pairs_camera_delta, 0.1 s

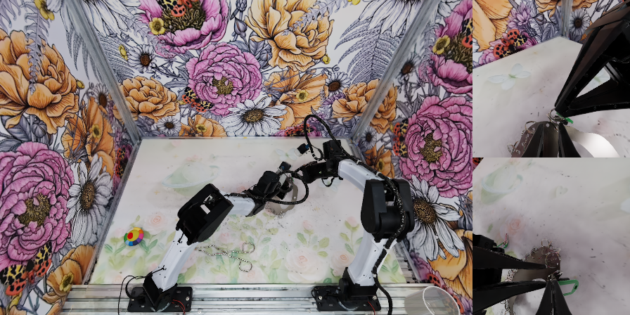R 243 72 962, -68 19 71, 67 -24 70, 2. L 209 88 970, 66 -31 68, 71 53 -45, 15. Camera 886, 0 -65 -76

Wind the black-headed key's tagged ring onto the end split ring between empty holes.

R: position x=-2 y=-2 z=-2 rotation rx=-0.2 ry=-0.7 rz=+0.6 grip=-2 | L: position x=-3 y=+1 z=-3 rotation rx=-0.5 ry=-0.1 rz=+0.2 grip=+1
